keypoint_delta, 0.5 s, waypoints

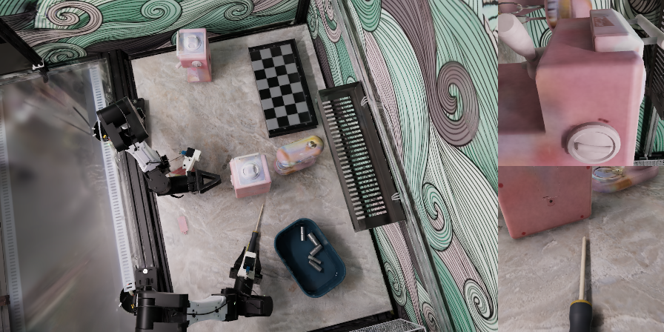R 7 1334 38, 21 34 92, 97 2 -23, 39. L -103 1270 263, 99 1 13, 2 -100 -5, 64. Camera 1417, 0 97 24, 100 0 0

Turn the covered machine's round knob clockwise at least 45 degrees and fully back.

R500500500496500501505500499 L538495487498500519497501515
